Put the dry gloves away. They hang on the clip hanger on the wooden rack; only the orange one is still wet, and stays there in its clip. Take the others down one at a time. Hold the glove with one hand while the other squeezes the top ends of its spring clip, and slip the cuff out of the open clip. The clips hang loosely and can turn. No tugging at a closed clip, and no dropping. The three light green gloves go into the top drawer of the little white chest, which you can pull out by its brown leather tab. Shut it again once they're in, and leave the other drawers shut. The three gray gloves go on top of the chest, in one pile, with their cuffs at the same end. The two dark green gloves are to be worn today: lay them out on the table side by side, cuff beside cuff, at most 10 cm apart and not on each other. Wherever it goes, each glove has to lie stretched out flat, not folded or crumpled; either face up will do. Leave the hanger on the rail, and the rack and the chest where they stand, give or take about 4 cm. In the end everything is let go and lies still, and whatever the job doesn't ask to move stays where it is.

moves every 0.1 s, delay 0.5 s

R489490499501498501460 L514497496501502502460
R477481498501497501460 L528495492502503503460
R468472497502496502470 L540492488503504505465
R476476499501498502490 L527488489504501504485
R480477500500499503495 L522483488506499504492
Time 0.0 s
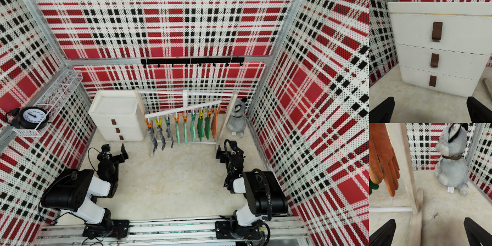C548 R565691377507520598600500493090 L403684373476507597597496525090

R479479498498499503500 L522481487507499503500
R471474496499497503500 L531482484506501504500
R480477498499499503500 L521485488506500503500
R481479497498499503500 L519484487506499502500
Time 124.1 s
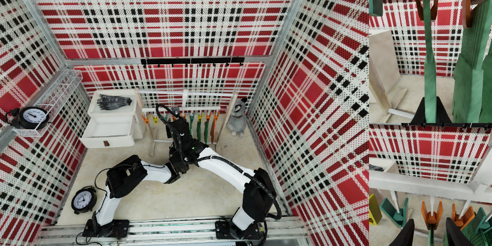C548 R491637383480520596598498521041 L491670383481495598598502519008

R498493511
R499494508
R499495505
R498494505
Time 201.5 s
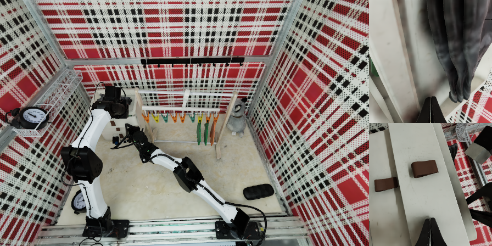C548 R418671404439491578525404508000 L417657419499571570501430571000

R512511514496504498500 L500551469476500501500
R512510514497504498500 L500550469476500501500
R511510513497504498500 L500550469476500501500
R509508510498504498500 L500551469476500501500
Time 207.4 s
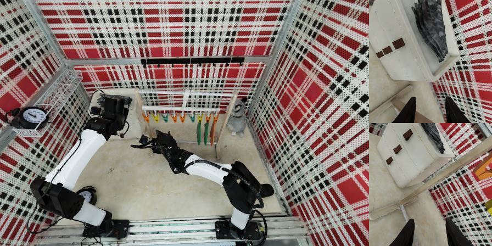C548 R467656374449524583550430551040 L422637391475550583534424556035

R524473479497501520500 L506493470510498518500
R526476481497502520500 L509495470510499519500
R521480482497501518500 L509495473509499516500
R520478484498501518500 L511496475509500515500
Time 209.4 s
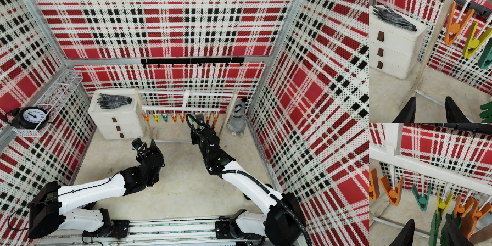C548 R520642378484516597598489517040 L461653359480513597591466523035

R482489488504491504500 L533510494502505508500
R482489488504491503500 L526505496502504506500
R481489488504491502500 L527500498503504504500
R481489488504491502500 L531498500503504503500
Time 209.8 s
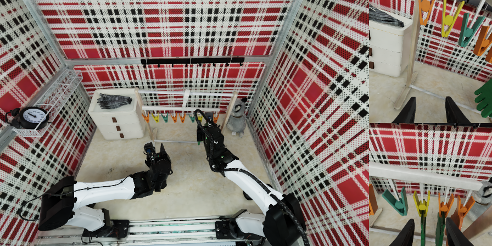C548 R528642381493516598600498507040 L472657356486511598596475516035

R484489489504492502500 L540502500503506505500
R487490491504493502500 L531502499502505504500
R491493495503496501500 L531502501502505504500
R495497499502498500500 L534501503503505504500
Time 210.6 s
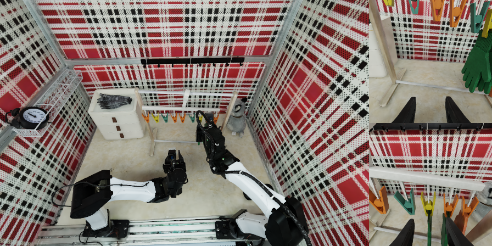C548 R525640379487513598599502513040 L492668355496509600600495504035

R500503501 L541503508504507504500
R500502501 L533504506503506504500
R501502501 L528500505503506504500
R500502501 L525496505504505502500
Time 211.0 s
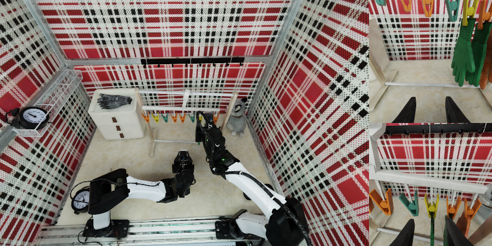C548 R524639378486512598599502514040 L502672357501508600600503499035

R500502501 L524496506504505502500
R500502501 L521498505504504502500
R500502501 L517498504503504501500
L514496504503503500500
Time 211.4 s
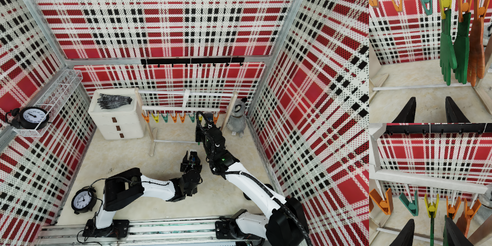C548 R524639378486512598599502514040 L513676359505506600599509494035

L512495504502503499500
L511495504502502499500
L511497503502502500500
L512498503502502500500
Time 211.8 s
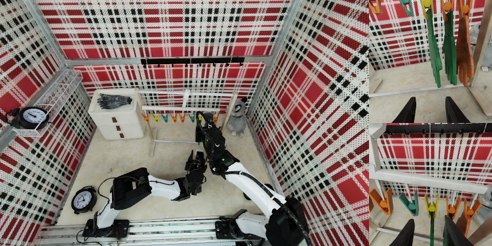C548 R524639379486512598599502514040 L519677361509503600599514491035

L509498502
L506497502
L503495501
L503495501501501497500
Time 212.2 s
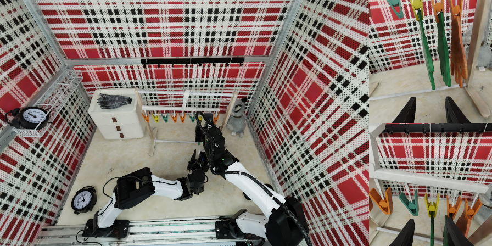C548 R524639379486512598599501514040 L523677362511502599598515489035

L503495501501501497500
L503495501501501497500
L502496500
L502498500
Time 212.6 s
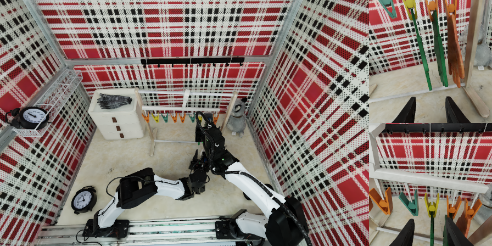C548 R524639379486512598599501514040 L524678362511502599598517489035

hold
hold
hold
hold
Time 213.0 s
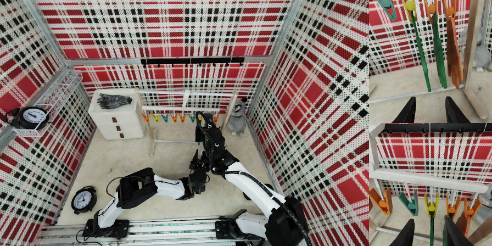C548 R524639379486512598599501514040 L525677362512501599598516488035

hold
L500499511500498498500
L499497522501496497500
L498496531502494496500
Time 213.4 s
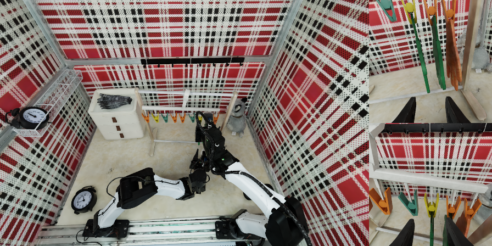C548 R524639379486512598599501514040 L525677362512500599598515488035

L495498536502493496500
L494500534501493496500
L495500531501494497500
L496500528501494497500
L496501527501495497500
L496503526501495498500
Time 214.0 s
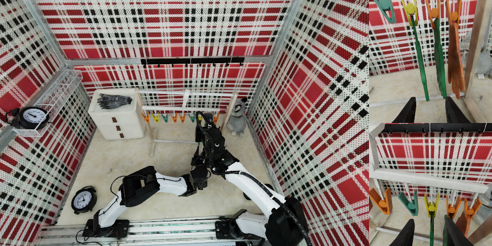C548 R524639379486512598599501514041 L526675370507498600599511493035

L495504524501495498500
L496503518501497499500
L496503515501497499500
L497501513
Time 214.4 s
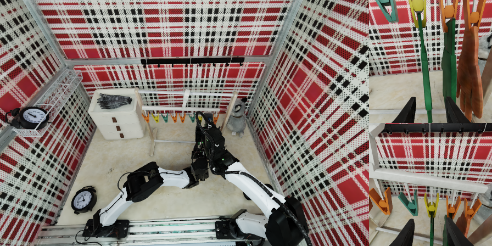C548 R524639379486512598599501514041 L525674380501495600600505499035

L498500513501497498500
L497500511
L496501511
L496503511500498500500
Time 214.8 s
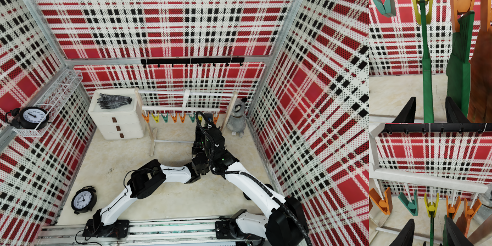C548 R524639379486512598599501514041 L524675386497494600600503503035

L496503512500498499500
L497504512
L497503509
L498503506
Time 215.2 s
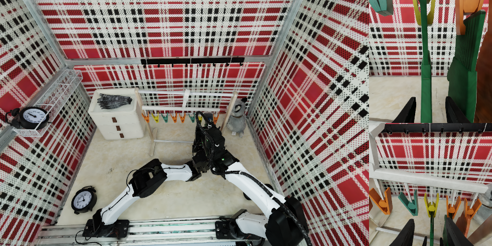C548 R524639379486512598599501514041 L524675389495493600600500505035

L499503503
L499504503
L499504503
L499504503
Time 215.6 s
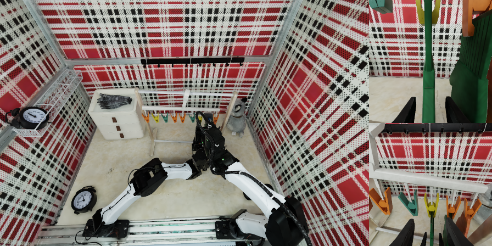C548 R524639379486512598599501514041 L523675391493492599600499507035

L499503502
L499502501
L500501500500499500464
L500501500500499500464
L500501500500499500486
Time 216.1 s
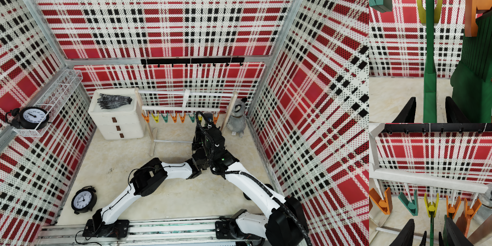C548 R524639379486512598599501514041 L523675392493492599600499507035

L499500499500499500493
L499500499500499500493
L499500499500499500493
hold
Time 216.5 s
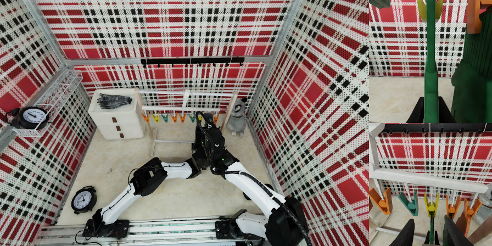C548 R524639379486512598599501514041 L523675392493493599600499507008

hold
hold
hold
hold
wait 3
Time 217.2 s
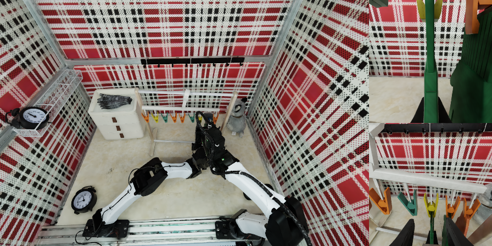C548 R524639379486512598599501514041 L523675392492493599600499508008

hold
R500502507499501500500
R499504515498501499500
R498505521498502499500
R498499523499502499500
R500493522500503500500
R502490520
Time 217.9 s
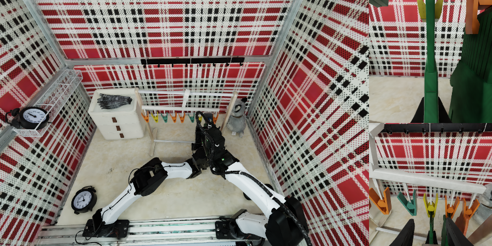C548 R524640379486512598599501514041 L523676392492493599600499508008

R502491514
R503493513
R502492512501502501500
R502491514
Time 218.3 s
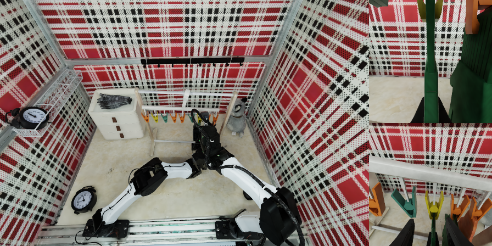C548 R522644385488517598599499513041 L523676392492493599600499508008

R502491511
R503491510
R503492510
R502492512
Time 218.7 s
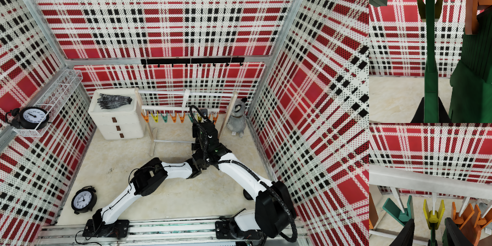C548 R522645389489518598599499511041 L523676392492493599600499508008

R502492510501501501500
R501491507
R501491504
R502492503
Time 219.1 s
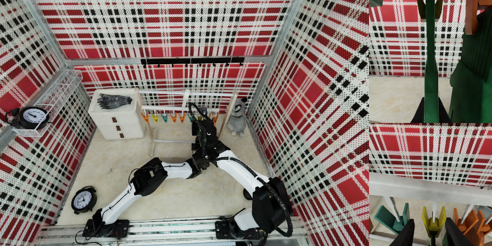C548 R522644391490518598599499510041 L523676392492493599600499508008

R502492503
R502492503502500501466
R501493503502500501466
R500496502501500501483
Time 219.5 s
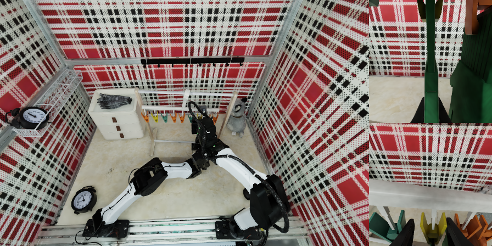C548 R522644393491518598600499510041 L523676392492493599600499508008

R498496501501499501488
R498496501501499501488
R498496500501499501488
R499496500
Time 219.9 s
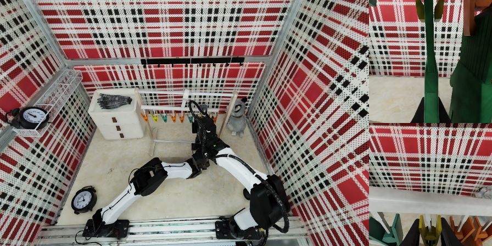C548 R523643394492518598600499508020 L523676392492493599600499508008

R499496500
R499496500
R499496500
R499496500
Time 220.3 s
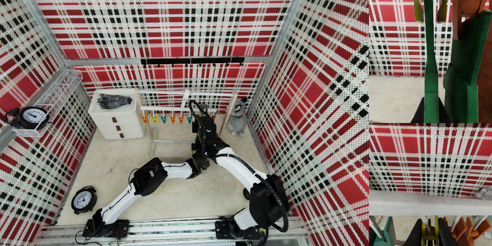C548 R523644394492518598600499508020 L523676392492493599600499508008

R499496500
R499497500
R500497500
R499498500
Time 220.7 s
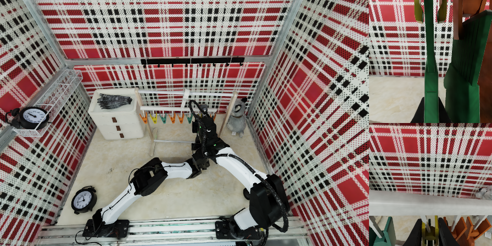C548 R523644394492518598600499508020 L523676392492493599600499508008

R499498500
R499498500
R499498500
R499498500
